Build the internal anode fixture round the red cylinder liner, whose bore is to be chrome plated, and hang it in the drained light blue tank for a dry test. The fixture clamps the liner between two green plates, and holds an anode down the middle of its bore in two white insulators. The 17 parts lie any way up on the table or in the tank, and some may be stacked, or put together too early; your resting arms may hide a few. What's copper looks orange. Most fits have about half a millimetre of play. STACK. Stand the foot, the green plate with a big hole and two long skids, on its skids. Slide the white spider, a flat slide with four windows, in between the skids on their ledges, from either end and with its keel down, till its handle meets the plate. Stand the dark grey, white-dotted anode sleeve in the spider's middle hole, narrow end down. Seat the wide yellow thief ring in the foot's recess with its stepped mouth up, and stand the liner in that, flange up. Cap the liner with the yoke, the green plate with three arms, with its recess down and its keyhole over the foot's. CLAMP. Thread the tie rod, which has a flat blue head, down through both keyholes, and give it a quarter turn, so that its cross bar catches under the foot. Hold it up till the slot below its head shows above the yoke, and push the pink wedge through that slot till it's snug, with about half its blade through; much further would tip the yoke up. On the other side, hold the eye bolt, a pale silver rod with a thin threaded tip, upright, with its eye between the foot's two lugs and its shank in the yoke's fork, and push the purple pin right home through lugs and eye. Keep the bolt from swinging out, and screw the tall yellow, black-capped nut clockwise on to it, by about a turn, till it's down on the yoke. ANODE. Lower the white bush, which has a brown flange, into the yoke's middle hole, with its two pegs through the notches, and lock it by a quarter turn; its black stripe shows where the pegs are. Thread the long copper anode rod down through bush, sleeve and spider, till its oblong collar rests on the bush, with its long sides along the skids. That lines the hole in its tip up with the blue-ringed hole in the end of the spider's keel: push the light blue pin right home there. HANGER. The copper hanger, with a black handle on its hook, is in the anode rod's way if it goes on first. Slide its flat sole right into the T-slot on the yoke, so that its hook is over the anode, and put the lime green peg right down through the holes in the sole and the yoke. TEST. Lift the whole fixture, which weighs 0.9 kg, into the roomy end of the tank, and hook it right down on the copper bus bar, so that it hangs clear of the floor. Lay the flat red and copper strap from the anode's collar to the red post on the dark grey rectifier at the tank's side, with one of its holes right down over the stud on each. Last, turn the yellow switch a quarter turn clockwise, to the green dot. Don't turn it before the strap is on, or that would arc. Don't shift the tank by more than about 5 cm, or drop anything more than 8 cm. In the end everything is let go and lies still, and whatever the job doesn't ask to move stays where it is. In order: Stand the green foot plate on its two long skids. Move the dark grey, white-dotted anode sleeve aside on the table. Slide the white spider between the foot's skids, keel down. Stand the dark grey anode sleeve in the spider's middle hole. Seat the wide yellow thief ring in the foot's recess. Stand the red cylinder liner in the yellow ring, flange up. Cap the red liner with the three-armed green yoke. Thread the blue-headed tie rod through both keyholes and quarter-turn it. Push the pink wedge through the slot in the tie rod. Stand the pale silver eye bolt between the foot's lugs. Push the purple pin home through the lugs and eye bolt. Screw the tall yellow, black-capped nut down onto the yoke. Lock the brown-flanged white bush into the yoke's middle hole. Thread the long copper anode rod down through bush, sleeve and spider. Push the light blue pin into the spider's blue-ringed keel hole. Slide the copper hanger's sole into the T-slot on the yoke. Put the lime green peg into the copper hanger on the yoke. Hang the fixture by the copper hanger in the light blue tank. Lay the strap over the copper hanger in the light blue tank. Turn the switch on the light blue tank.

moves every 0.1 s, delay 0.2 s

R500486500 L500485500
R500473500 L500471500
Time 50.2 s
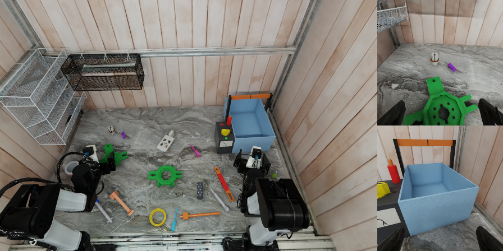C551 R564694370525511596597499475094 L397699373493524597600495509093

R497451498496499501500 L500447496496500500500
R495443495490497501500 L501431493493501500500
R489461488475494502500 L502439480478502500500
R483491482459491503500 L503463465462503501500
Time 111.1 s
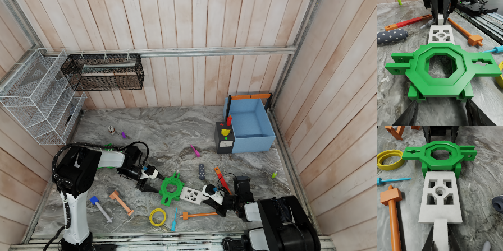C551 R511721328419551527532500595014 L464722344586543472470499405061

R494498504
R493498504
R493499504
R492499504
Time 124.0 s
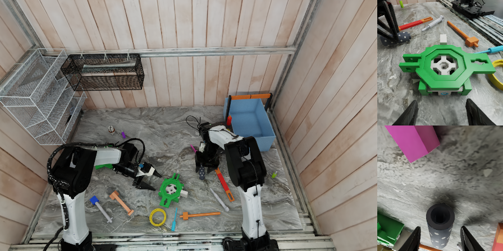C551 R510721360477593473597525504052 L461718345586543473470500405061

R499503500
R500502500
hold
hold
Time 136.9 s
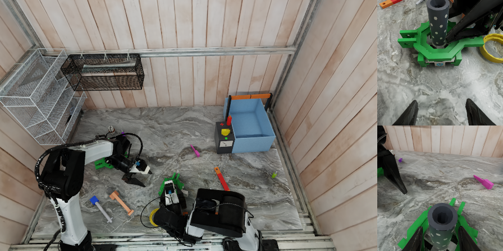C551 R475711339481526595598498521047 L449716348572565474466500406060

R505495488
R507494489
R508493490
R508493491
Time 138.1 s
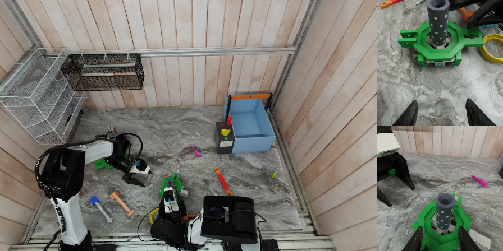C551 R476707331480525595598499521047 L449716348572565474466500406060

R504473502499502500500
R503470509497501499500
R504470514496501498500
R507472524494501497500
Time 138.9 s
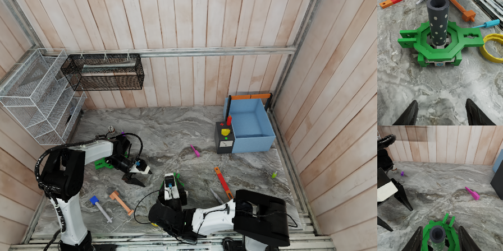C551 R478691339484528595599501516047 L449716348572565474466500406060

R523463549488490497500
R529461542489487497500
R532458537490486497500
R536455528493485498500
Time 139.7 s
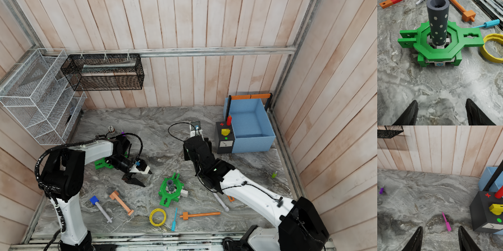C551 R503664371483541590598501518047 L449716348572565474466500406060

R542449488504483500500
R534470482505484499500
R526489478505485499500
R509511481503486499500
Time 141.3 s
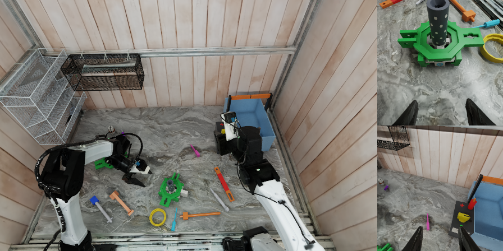C551 R526652369467534588593499536047 L449716348572565474466500406060

R501502500
hold
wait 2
L506496492495499507530
L513491484491498514530
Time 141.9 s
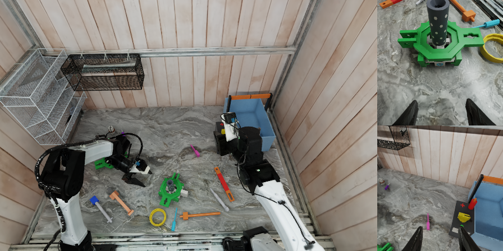C551 R526652369466534588593499536047 L449716348572565474466500406060

L517486475487496522517
L519480470487494527500
L514475469489491530500
L509476470490487532500
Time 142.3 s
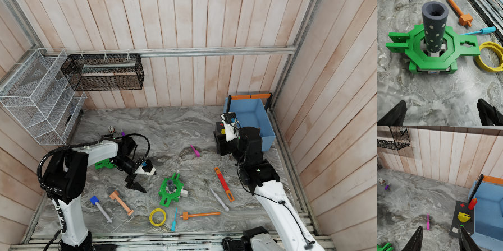C551 R526652369466534588593499536047 L454715343565569468468487406090

L505479469492484534500
L502483469494482535500
L500488469498480536500
L498491470502477536500
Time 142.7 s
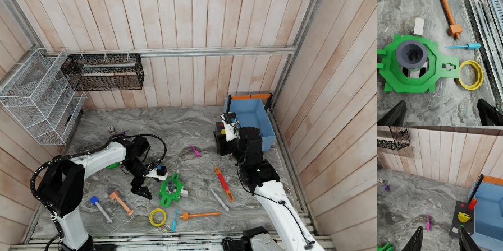C551 R526652369466534588593499536047 L460708332547581464480470407090

L497498473506475534500
L495503476510473532500
L493510480513472528500
L492514483516471525500
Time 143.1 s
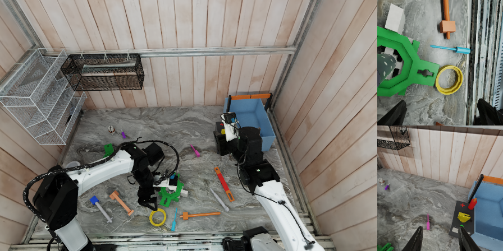C551 R526653369466534588593499536047 L464705320524592468505466406090

L494513489519472520500
L497511494521472516500
L499512500521475511500
L499514503520478508500
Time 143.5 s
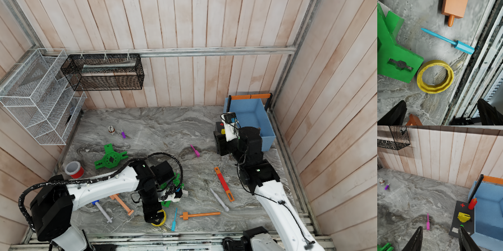C551 R526653369466534588593499536047 L463710310505598480532479408090

L499510507516484504500
L499503511513489501500
L500498512510493499500
L500497510509496499500
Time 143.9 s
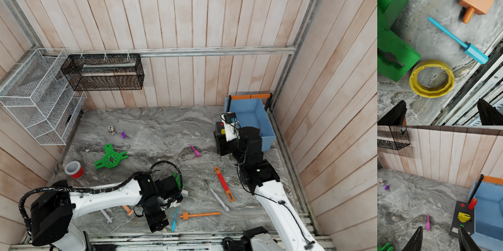C551 R526653369466534588593499536047 L463715307498600491549494413090

L499497508507498500500
L498497507507499500500
L498497507506499500500
L499498504504500500500
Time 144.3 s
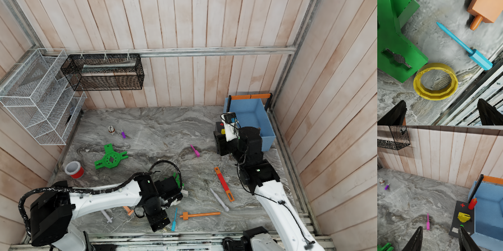C551 R526653369466534588593499536047 L463715309498600495552497415090

L500499502
hold
hold
hold
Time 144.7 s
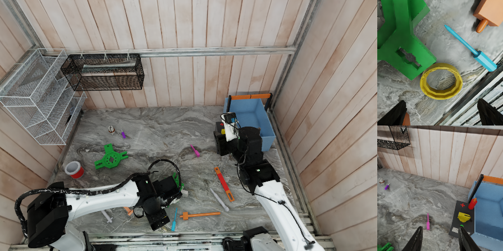C551 R526653369466535588593499536047 L463714310498600499553500415090

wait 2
L501507500
L501514500
L501520500
L501524500
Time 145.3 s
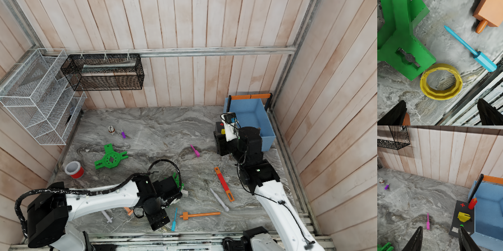C551 R526653369466535588593499536047 L463714310499600500553501415090

L501523501
L502521501
L502515501
L502510501
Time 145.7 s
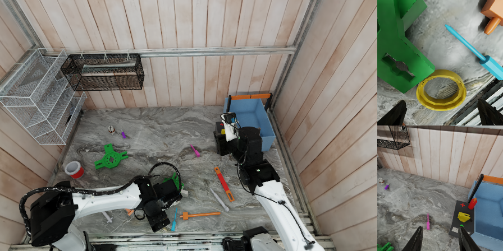C551 R526653369466535588593499536047 L463720310499600500553501415090

L500508500
L499507500
L498507499
L498507499
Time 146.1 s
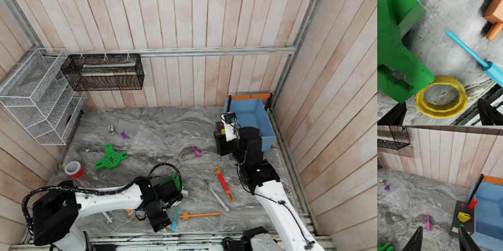C551 R526653369466535588593499536047 L464721311500600501553501415090

L498506499
L498503499
hold
hold
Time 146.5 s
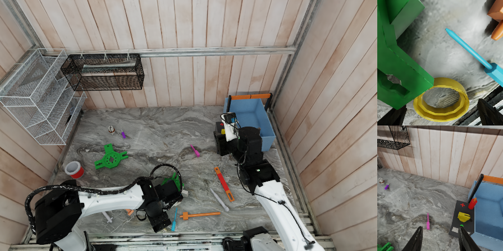C551 R526653369466535588593499536047 L463723310499600500553501415090

hold
L500500500500500500460
L500500500500500500460
L500500500500500500460
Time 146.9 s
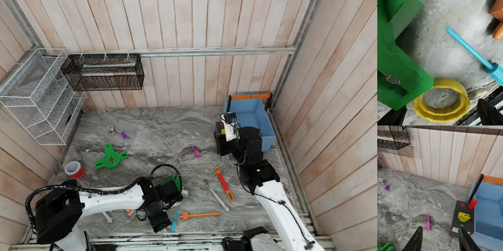C551 R526653369466535588593499536047 L463723310498600500553501415081

L500500500500500500460
L499500500500500500460
L500500500500500500460
hold
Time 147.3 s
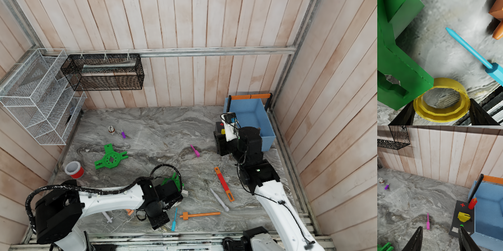C551 R526653369466535588593499536047 L463723310498600500553501415067

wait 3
R497485500499500501500 L500494500
R495471499 L500489500
R476470486491499504500 L500484500
R457475472485499507500 L501479500
R449499458479499507500 L504474502
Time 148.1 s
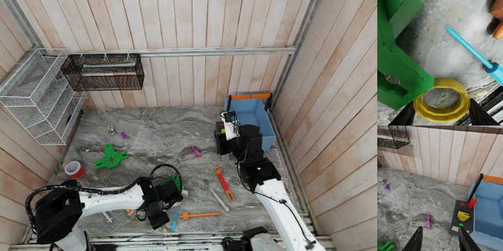C551 R525649369467536587593499536047 L463723310498600499553501415067

R456520454475503504500 L506471503501500497490
R471530456476507501500 L506470503501500497490
R480525459479508499500 L505471502
R488515462485509498500 L504471502
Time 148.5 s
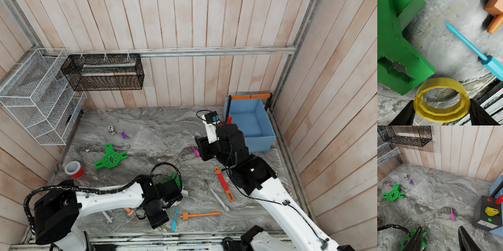C551 R506646355457548577589510544047 L463719310496600499553501415067

R491509463488509498500 L503471501
R494506463491509497500 L503470501
R497505463493508497500 L503470501
R500503462496508496500 L503464501
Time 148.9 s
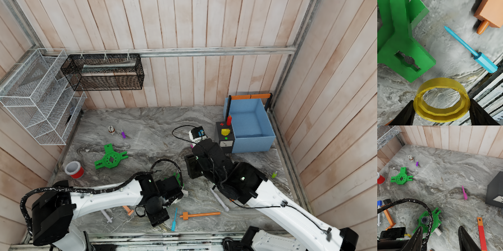C551 R498652340459561568590514541047 L463714310496600498553501415067

R503500461498508495500 L503458501
R507493454503506496500 L508444509
R511487449507505496500 L511434516500502498490
R506487436512497500500 L525439538501503496490
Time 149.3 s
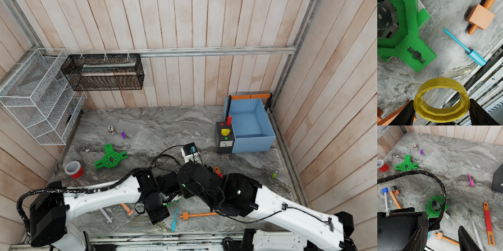C551 R495653326463565567591511540047 L464706311495600498553501415067

R498484430515490506500 L534456554500505497490
R501506450519496507500 L525486556496506503490
R498525469520501509500 L516503552494507506490
R496551490516505507500 L502512536492507507490
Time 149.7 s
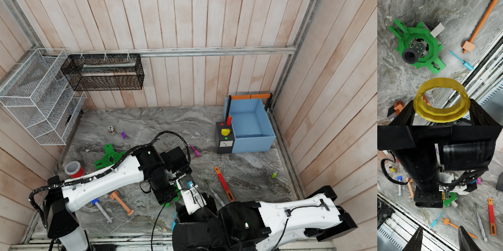C551 R493651301452558566583506555046 L475688325501600502551501414067

R492563497512505506500 L494514524491507506490
R495564503507505507500 L489515506492505506490
R496564503505504507500 L490515497493504504490
R502563506503503507500 L494508493495502502490
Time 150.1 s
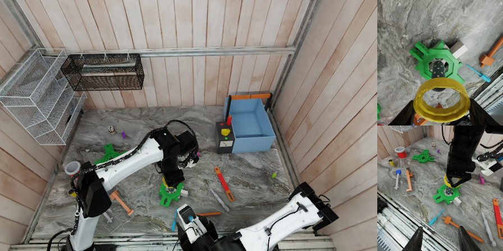C551 R493671295452549573583498556046 L477694339494600496547499412067

R507562508503502506500 L496503494496501501490
R511551510503502506500 L500498497
R511541510503502506500 L500498498
R510529509503502505500 L501498498
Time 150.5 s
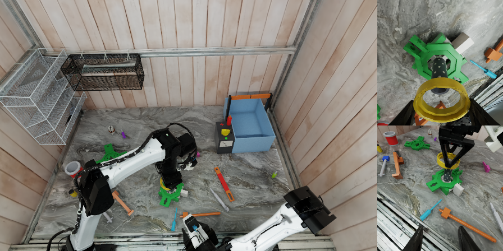C551 R497695296452547574583496556046 L475698338490599492545497411067

R510524510503502504500 L501498498
R506511508504502503500 L501498499
R503503507504502502500 L500498500
R501496505505502501500 L500498500
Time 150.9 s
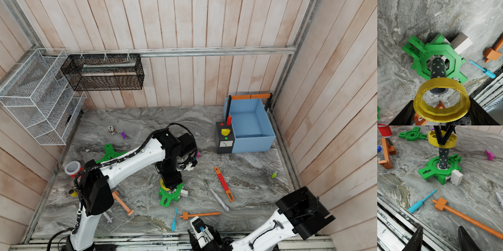C551 R501708298451547574583500556046 L475698338490599491545496411067

R503496506505502500500 L500498501
R504496507506502499500 L500498501
R505496507506502499500
R505497506505501498500
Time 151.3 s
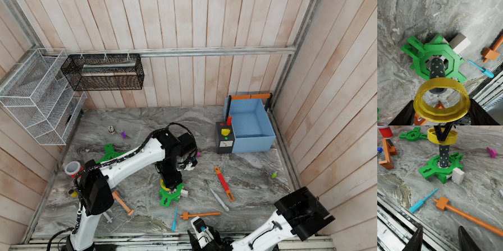C551 R500708298450546573583503555046 L475697338491599491545496411067

R504499505504501498500
R504500504503501498500
R503500502
R502500501
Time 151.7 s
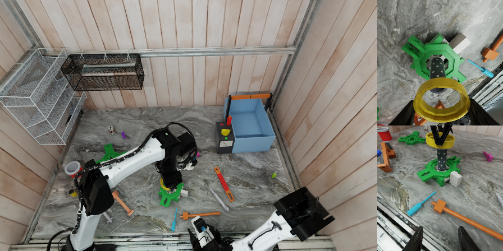C551 R501707299451544575584501554046 L475697338491599490545495411067

hold
hold
hold
hold
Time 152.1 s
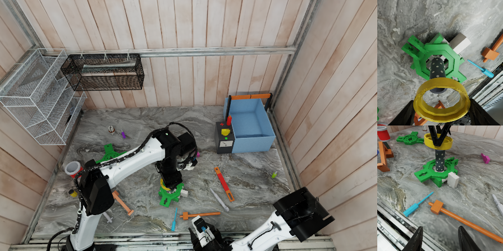C551 R501707300452543576584498554046 L475697338491599490545495411067

L499508501
L499515502501500500490
L499522501
L499526500
L501524502
L502522503
L503520503
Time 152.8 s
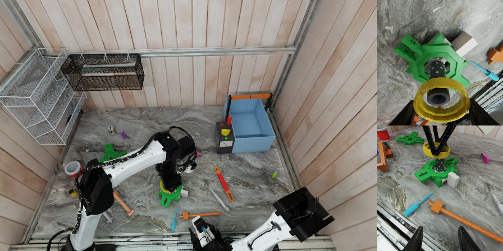C551 R501707300452543576584498554046 L474703337489599489546495411067

L502520502
L501519502
L500518501
L500514501
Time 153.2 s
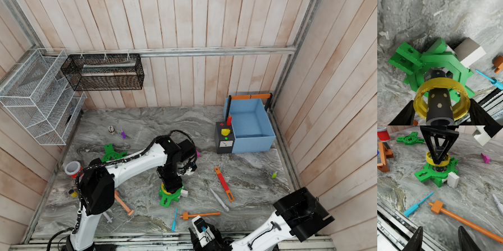C551 R501707300452543576584498554047 L474708338491599490545495411067

L500511500
L499509500
L498508499
L498509499
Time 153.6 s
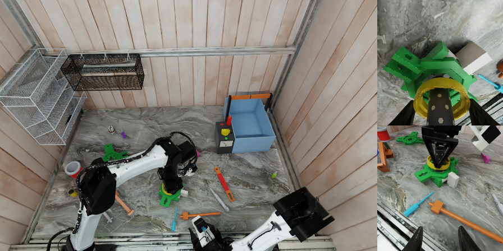C551 R501707300452543576584498554047 L475711338491599491545496411067

L498509498
L498509499
L498509499
L499509500
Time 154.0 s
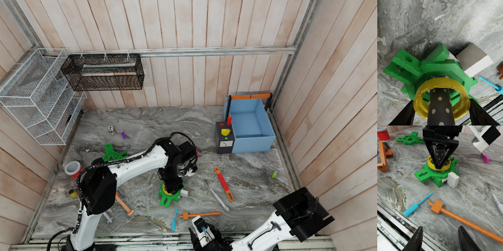C551 R501707300452543576584498554047 L475712338492599491545496411067

L499508501
L501507502
L502505503
L502504504502500500490
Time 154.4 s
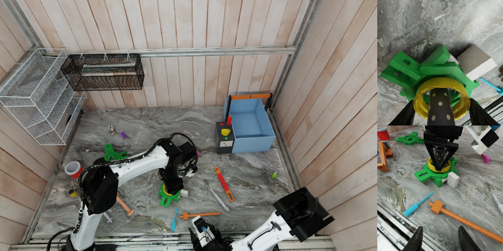C551 R501707300452543576584498554047 L475713338491599490545495411067

L502503504503500498490
L501504503505500497490
L501505502507500495490
L500505502509500493490
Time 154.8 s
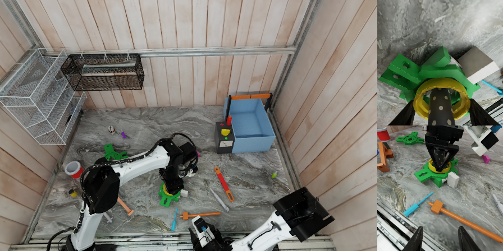C551 R501707300452543576584499554047 L476714339491599490545495411067

L500505501510500493490
L500504501508500495490
L501503501505500497490
L500502500503500499490
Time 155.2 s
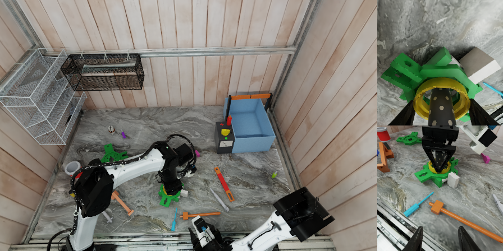C551 R501707300452543576584499554047 L475714339497600496545498411067

L500502500
L500502500
L500502500
L500502500
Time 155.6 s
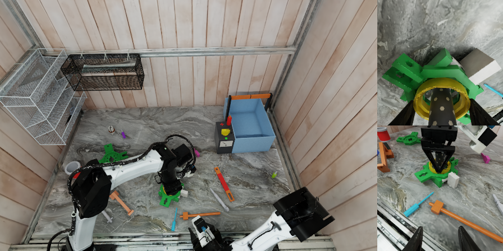C551 R501707300452543576584499554047 L475715339498600498545499411067

L499502500
L499502501
hold
hold
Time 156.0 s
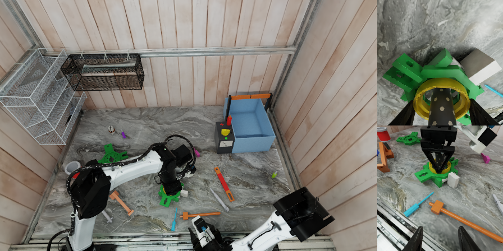C551 R501707300452543576584499554047 L475715339498600499545500411067

hold
L500502499500500500524
L500502500500500500524
L500501500500500500521
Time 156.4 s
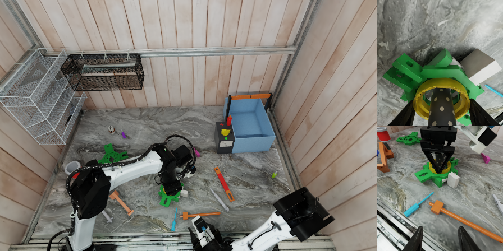C551 R501707300452543576584499554047 L475715339498600499545500411068

hold
L501498500
L501498500
L501498501
L501498501
L501498501
L501498500
L501491500
L500485500
L500480500
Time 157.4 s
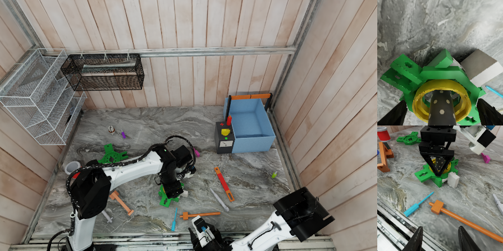C551 R501707300452543576584499554047 L475715339498600500545500411089

L499477499
L498469495
L498461493500500499500
L498444485502500497500
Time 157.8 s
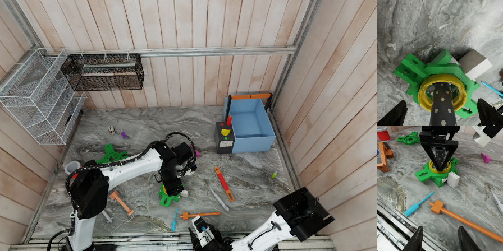C551 R501707300452543576584499554047 L476710340499600500545500411089

L499429478504500494500
L496418470505497492500
L492414466506493491500
L485441473505475494500
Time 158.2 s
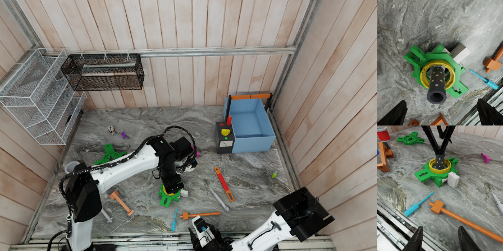C551 R501707300452543576584499554047 L477696337502600502545501411089

L482467481504458496500
L483503496502444499500
L485526506502437500500
L487537513503434499500
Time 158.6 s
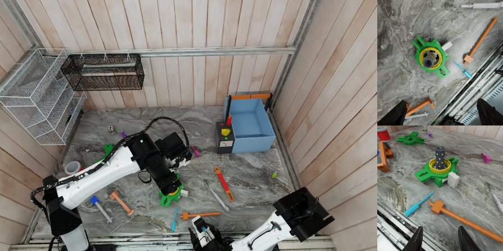C551 R501707300452543576584499554047 L476677329509599510564502423089

L491537517507434497500
L491532520510438495500
L489529522511442494500
L475525533510444495500
